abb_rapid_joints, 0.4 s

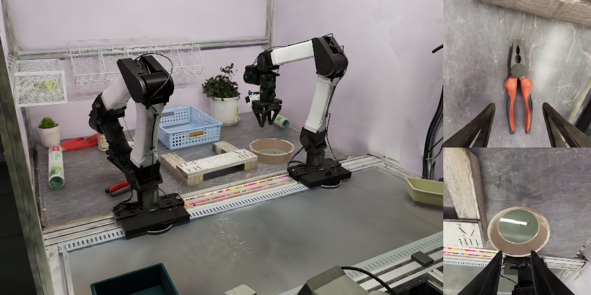R joints 19 80 64 -74 1 8, 215 -231 138, 0 0 -100, 17 -99 0, 44. L joints 17 73 38 -53 16 88, 187 311 54, 9 -27 -96, -95 -32 0, 76. Camera -931 530 587, 83 -41 -38, -44 -90 0
T_ROB_R: MoveAbsJ [18.7,80.0,64.0,-74.0,0.6,8.4], vmax, fine, tool0;
T_ROB_R: g_MoveTo 44.4;
T_ROB_L: MoveAbsJ [17.3,73.0,37.6,-53.4,15.9,87.8], vmax, fine, tool0;
T_ROB_L: g_MoveTo 75.7;

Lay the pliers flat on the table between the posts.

T_ROB_R: g_MoveTo 44.7;
T_ROB_L: MoveAbsJ [15.0,76.2,33.0,-45.1,15.6,85.4], vmax, fine, tool0;
T_ROB_L: g_MoveTo 76.2;
